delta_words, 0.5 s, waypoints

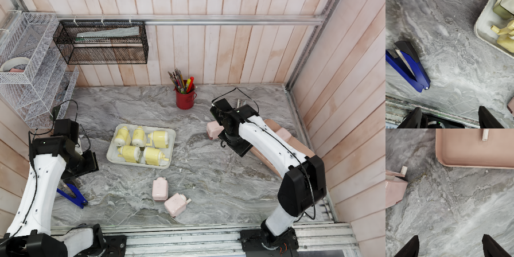R 176 779 442, 22 95 24, 68 3 -74, 72. L -356 765 327, -7 98 17, 93 0 38, 66. Camera 932, 1 83 55, 100 -1 0

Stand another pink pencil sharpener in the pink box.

R left 196 up 9 near 92 tipaway 1 ccw 30 tipright 1 open 1 L right 0 open 1
